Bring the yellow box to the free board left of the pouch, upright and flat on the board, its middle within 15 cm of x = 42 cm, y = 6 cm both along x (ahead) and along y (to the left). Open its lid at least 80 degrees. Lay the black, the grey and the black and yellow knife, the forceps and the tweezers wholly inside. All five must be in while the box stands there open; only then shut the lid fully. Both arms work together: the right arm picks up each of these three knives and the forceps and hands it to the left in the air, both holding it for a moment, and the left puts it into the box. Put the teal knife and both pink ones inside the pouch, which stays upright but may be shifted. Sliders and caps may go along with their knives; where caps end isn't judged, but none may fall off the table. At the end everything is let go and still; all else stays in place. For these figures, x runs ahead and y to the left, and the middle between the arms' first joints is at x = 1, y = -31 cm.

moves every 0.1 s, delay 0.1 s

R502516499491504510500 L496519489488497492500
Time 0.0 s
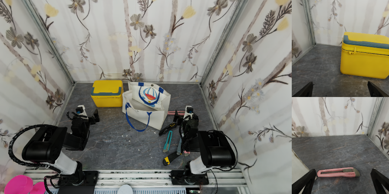C551 R567695374505519598600502495098 L410698374490521597599492512099

R504532498481509521500 L493538478476493483500
R505536501475515531500 L488540467470488476495
R505531504473520537500 L484538460468484473495
R505524504472525538500 L483533456467482473486
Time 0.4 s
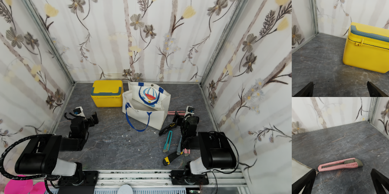C551 R568702375507535593597518486098 L407703368487537592596481521096

R504524501470527537500 L484527456467480473489
R503523496468529534500 L486522452466478474483
R503523493467530532500 L487520447465477474488
R502524489464531529487 L488516440462475475483
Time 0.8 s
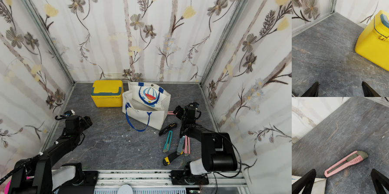C551 R569704381510559580579544458098 L402706358483562576583467545075

R500527486462532526487 L488512435460474476488
R498524483460532523483 L490505433458473478483
R496521481459532521489 L490501431457472479488
R493517479458532519484 L491500434456474482483
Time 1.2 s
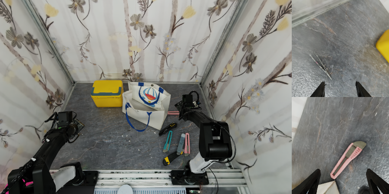C551 R569707384510583555550543425079 L396705345483586548560470574053

R490515477456532518489 L491498438457476483489
R488513479457531516484 L492496455467482488492
R487511481458530514489 L492494471478487492500
R488510490468522510494 L497495481487492495500
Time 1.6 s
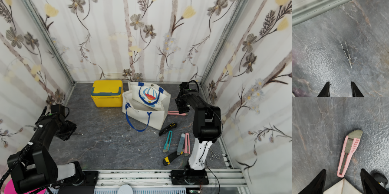C551 R566709389505597522519521404059 L391704334490599513538492592037

R490508501478515506500 L500496485491495497500
R494505493485509503500 L502497488494497498500
R497503488489506501500 L502497490495498498500
R499502482490503500500 L501497492496498498500
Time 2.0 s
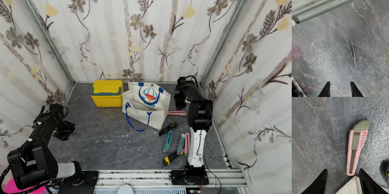C551 R564711394500600507504507400056 L390704332491599507535496594037

R500501485492502500500 L501496493496498499500
R500501488493501500500 L501497494497498499500
R500502489494501500500 L501498496
R500502491495501500500 L500500497
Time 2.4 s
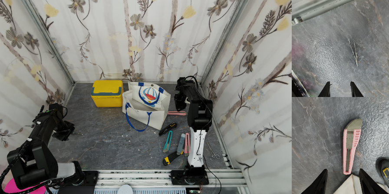C551 R564711392500600503503503400056 L390703330492600505533498594037

R500503493496500500500
R500502496
R500501498
hold
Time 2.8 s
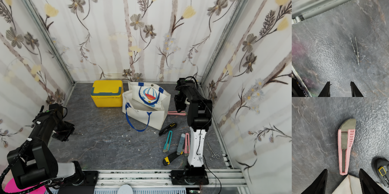C551 R564712390500600499502499400056 L390703330493600503533499594037

hold
hold
R499508504503504500500 L507496509502503499500
R499516506505508500500 L515492517504505497500
R499527505504507500500 L528484534508510495500
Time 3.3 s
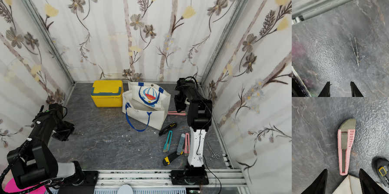C551 R564713390500600499500499400056 L391702331493600504533498594037

R499533503503503500500 L540479545511515493500
R499530504503501500500 L550474555514518493500
R499529501501500500500 L554471560515519493500
R499524500 L557470563517520493492
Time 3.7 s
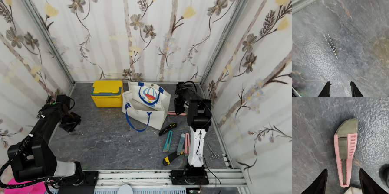C551 R564722389500600500497500400056 L404694347500598517550485585037

R499519499 L557469564517520493492
R499515499500500500500 L557469565518520493490
R499513498 L558468566519520493494
R499510498 L560467567520520493491
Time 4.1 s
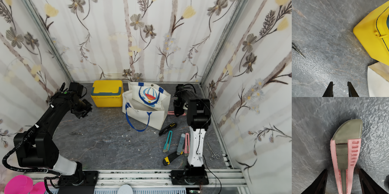C551 R564725389500600500497500400056 L418685365509595530563471572025

R499510498 L562467567521521493494
R499510498499500500460 L564468569523522494491
R499510498499500500460 L565469570524522494493
R499510496498500500464 L565480571523522495493
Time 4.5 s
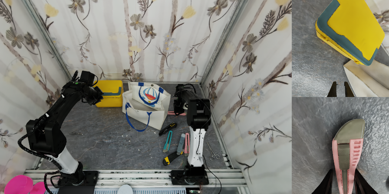C551 R564725389500600500497500400032 L436676385521587544572456553013

R499510496498500500472 L565490572523522496500
R499500494497499499472 L559505563520519498492
R499491491496498499472 L554515554517517499495
R500483492498493499490 L545515540514514500500
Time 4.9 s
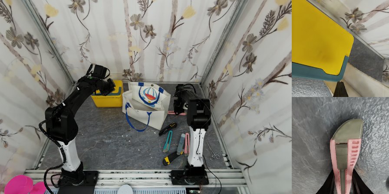C551 R564725389500600500497500400028 L452678405531579552578447533000

R501475494500488498490 L538510533513512499500
R502467496502485498490 L531505524512510499500
R502460496503484498490 L528503520510508499500
R502452498505484498490 L522499514509507499500
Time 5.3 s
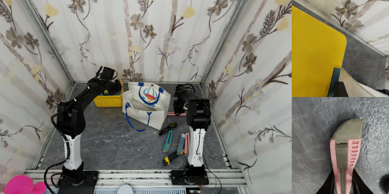C551 R564725387500600497505497400028 L460686412535577553581447525000

R502446500507483498490 L518496511508506499500
R501442501509482497490 L514494508507505499500
R501441500509481497490 L512494507506505499500
R500438497509478497490 L512495506506505500500
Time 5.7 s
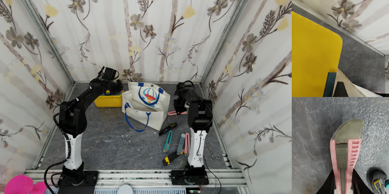C551 R563716385500600499521499402028 L462686414536576554581446522000

R500435495509475497490 L512495506506505500500
R497427491510471497490 L511495506505504499500
R494420488511468497490 L509497504504503499500
R487412484513464497490 L505498503
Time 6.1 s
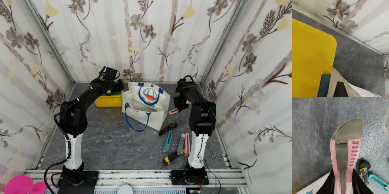C551 R561703383500600503544503410028 L465685415538574556582445517000

R482408482515462498490
R475406481517460498490
R469406480519458499490 L499502499
R461410484520456499490 L499502499
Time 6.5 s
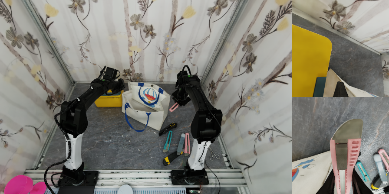C551 R554679380497599517574513434028 L465685416539572557582444515000

R456414486522456499490 L499502498
R450424491523454498490 L499502499
R446431494524453497490 L499502499
R446447498522455495490 L499502498
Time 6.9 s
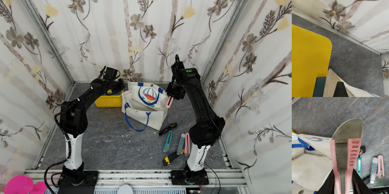C551 R540662378489595529593520469028 L465685416539572557582444515000

R446459502520458494490 L499502499
R458479503513468494490 L499502499
R468492504508478495490 L499502499
R485494503506488497490 L499502499
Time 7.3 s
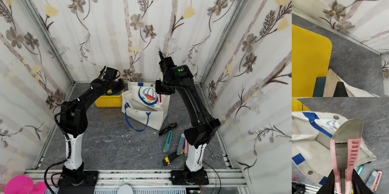C551 R521654377480591535598516513028 L465685416539572557582444515000

R494487502507493500490 L499502499
R499481501508496501490 L499502499
R500481502508497502490 L499502499
R500481502507498502490 L499502499
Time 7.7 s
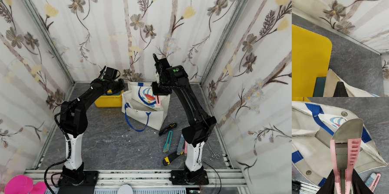C551 R519656377480592533597515517028 L465685416539572557582444515000

R500481502507498502490 L499502499
R500481501507499502490 L499502499
R500482501507499502490 L499502499
R501485500506500502490
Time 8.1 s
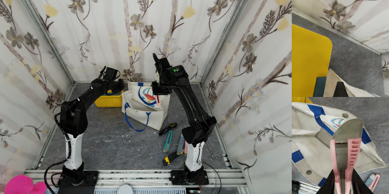C551 R519654378479591535597515519028 L465685416539572557582444515000

R501487500504500502490
R501493500
hold
R500504500
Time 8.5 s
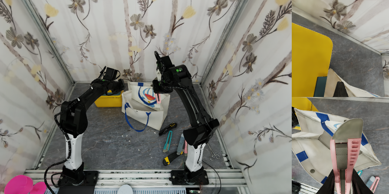C551 R519650378477589540597516520028 L465685416539573557582444515000

R500504500
R500504500
R500504500
R500504500
R500504500
R500504500
R500504500
R500504500
R489507505502492498490 L501506499499502500500
R479509511506483497490 L502512499498503500500
R465522517509470494490 L503519499497505500500
R453534520511459492490 L503524499497506500500
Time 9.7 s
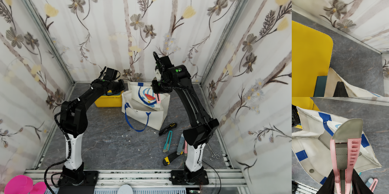C551 R517651379476588540595513528028 L466686415540573555582444515000

R452547520512452488490 L495521498498506500500
R456553519513448486490 L486513498500506500500
R469558514513448484490 L477503500502507500500
R479562510512449483490 L470498499503506501500
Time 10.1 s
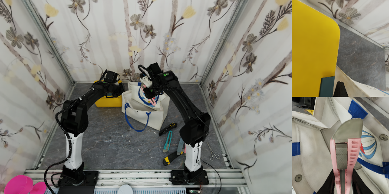C551 R506666382471590534574499567028 L466693413544575549581443513000

R493565505506457478490 L462499498501502502500
R501565502502465473490 L458500497499499503500
R501566502498477474490 L466494495495491502500
R502568500494486475490 L476488493491485501500
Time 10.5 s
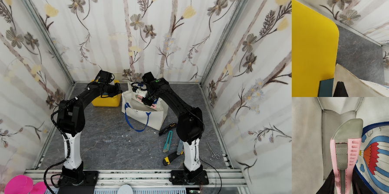C551 R504686382479594525540485590028 L459693413548573548581441509000

R500568499490495483490 L480473498490476498500
R499566500488500489490 L478459506490469495500
R499558500489504496490 L466447522494461492500
R499551500490506501490 L456442534498456489500
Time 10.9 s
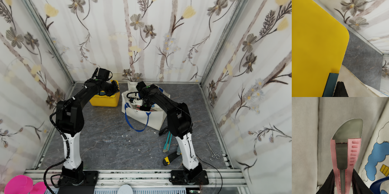C551 R504709381494599513531490595028 L455687414541577549575441530000

R501540499492506502490 L443460542498452487500
R503535495491506501490 L434485545496451486500
R505526494493505500490 L433515543493452485500
R504518494494504500490 L435529542493453485500
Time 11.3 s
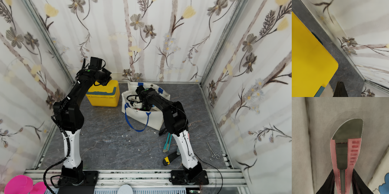C551 R504721382495600507534496594028 L437674429523571566542431560000

R503511494495502500490 L443531536495459486500
R502509494496502500490 L450525532498464488500
R502509494496502500517 L462516523500474493500
R502509495496502500517 L471508518502482496500
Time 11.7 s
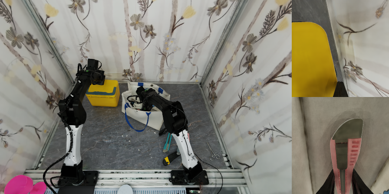C551 R504721381495600506535496594028 L424685438509574566512433573000

R503508495496501500515 L482501511502489499500
R503507495497501500500 L488496507502493500500
R502504497 L491493505503496501500
R501502498 L492494503502497501500
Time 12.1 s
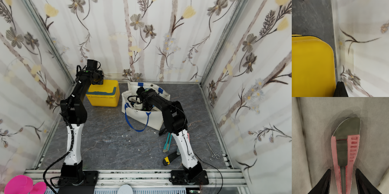C551 R504723381494600504536498593043 L420688441505574567503433574000

L492495503502497501500
L492495503502497501500
L493495503502497501500
L494495502502498501500
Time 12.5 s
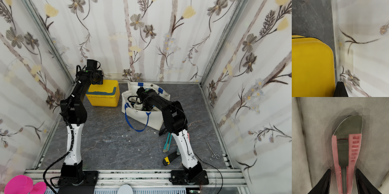C551 R504723381494600503536499593043 L419688441504574567502433574000

L497495502
L499495502
L500496502
L501496501
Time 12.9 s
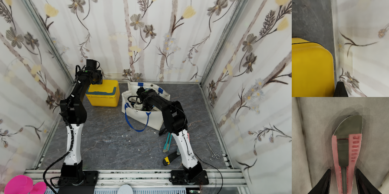C551 R504723381494600503536499593043 L418688442502574568502432574000

L501497501
L501497501
L501497500
L501498500
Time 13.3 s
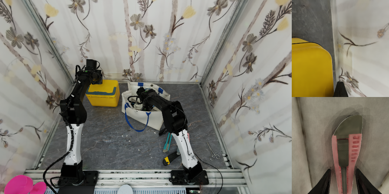C551 R504723381494600503536499593043 L418687442503573568502432573000

L501498500
L501498500
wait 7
R502490497499500498500 L501505498498500500500
R505480495498499497500 L501511496496500500500
R505465497502497496500 L502517495494501500500
R504452501507495496500 L502524493493501500500
R503441502511495497500 L503531491490501500500
R503429503513495499500 L503540488488501501500
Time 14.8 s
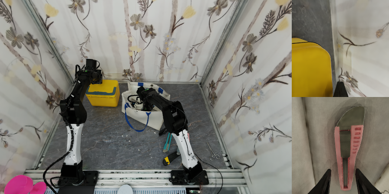C551 R506720379498600502536499593043 L418687442502573568502432573000

R502421502514497501500 L501540480484499501500
R502420500514499502500 L498538472482497501500
R506421496512504503500 L496536463479495501500
R508423493511508504500 L493535454476493501500
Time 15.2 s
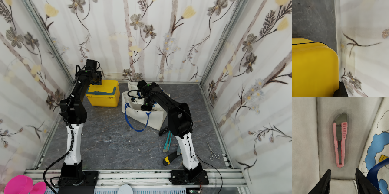C551 R507702380497599513535489593043 L418689440502576565501435576000

R511419489511515507500 L492535442474491501500
R514416486511520509500 L492537433473490500500
R520411476511528512500 L494537426474490500500
R525409468511535514500 L495537425475491500500
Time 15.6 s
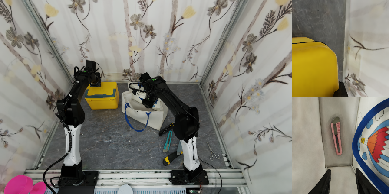C551 R509682377493597521547485587043 L416689432498581559495441581000

R532421455509541516505 L497534425478491500500
R537433447508545517505 L499532426480492500500
R541466444503548518500 L501530425481492500500
R541492448500550518500 L503529424482492500500
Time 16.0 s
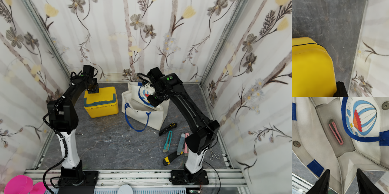C551 R520658360488594533581490558048 L414690413494586551485449585000

R536525459497551517500 L505527425483492500500
R531542471497551516500 L506526424484492500500
R524553481498547512505 L507524425485492501500
R518556487500543510505 L508523424485492501500
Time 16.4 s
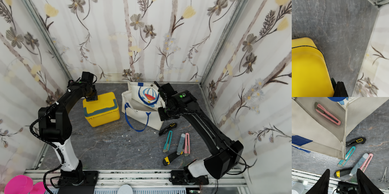C551 R532671345493596526598501520049 L415691398491587548478451585000

R510553492502537507505 L508522426486493501500
R507552493503533505500 L509522427486493500500
R503550494504528503500 L508522435486496501500
R502551491503524501500 L508521443486498501500
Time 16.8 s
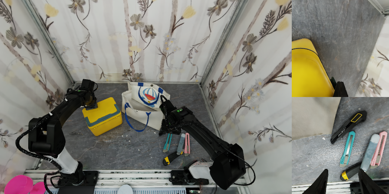C551 R538695336500599517599503484054 L417691382488588546472453584000

R502541490502516499500 L504519464487501501500
R503530491501510497500 L500517481487504501500
R500513500503506498500 L500516491486513503500
R499503506504503498500 L501515495484521505500
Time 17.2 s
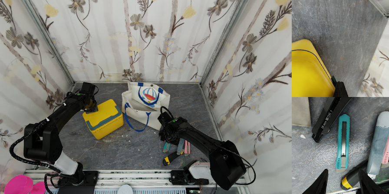C551 R540710328505599511595499469054 L419690377488589545473454584000

R499497509505502499500 L504515492482535507514
R500496508505501499500 L505514487480546509509
R500496507504501498500 L506512484479553510517
R501496506504501498500 L508515480477556511509
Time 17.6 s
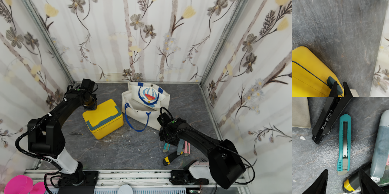C551 R539711329504599512595500467054 L419690380494592540502460592012

R501496505503500498500 L507515480477556511519
R500496504 L506515478476556511513
R500497503 L505515476476556511519
R499497503 L504515476475556511513
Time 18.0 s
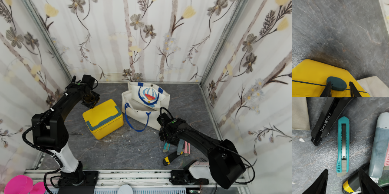C551 R540711330507599514594498467054 L421689381499595530552475581035

R498497503 L504513478476553510519
R498497502 L505511482478552509513
R498497502 L506510487482541507519
R499498501 L506508491486530505513
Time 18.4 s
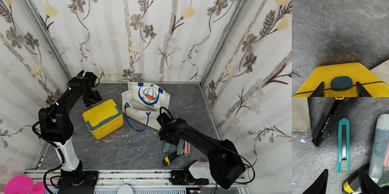C551 R540711330507599515594498467054 L421690381499599517586492550060

L506509489489519503507
L505510487490511502500
L503510486491507501500
L502510487492504501500
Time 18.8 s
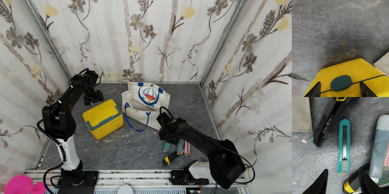C551 R540711330507599515594499467054 L422689382499599513594496534070

L502510489492504501500
L502510489492503501500
L502509490493502501500
L502508489494502500500
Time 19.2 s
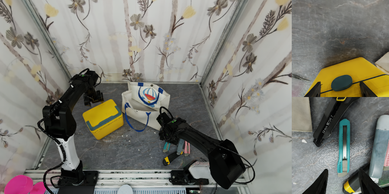C551 R540711330507599515594499467054 L422690382499599511595497533070

L503507489494501500500
L502506490495501500500
L502505492496501500500
L501504494497500500500
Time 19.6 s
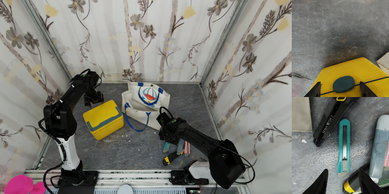C551 R540711330507599515594499467054 L423691380498600508595499531070

L500503496
L500503498
L500502499
hold
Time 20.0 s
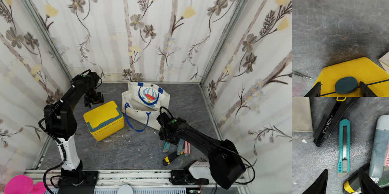C551 R540710330506599515594499467054 L423692379498600506595500531070

hold
hold
R500507506502502502500 L503505495493491496500
R499514513505504504500 L506509489486483493500
R500526511504504503500 L508515493481477490500
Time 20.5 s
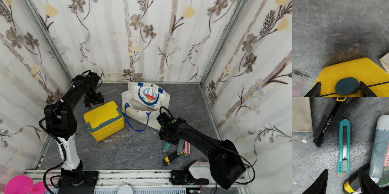C551 R539711332505598517594501467054 L423694378499600501594500535070

R502537506502503501500 L507516498480474489500
R503538500498501499500 L505510502487479492500
R504534498497501499500 L501502504494485494500
R504526498 L500492502500491497500
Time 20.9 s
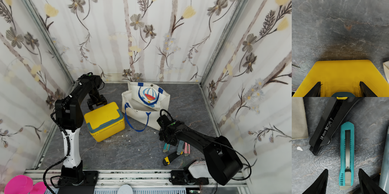C551 R540719333505598518594502465054 L427702376508598482587503549070

R505522496498501499500 L501486503504494497500
R505519493497501499500 L501487501504496498500
R506518492496501498500 L502487498503497498500
R506515492496501498500 L501487499504497498500
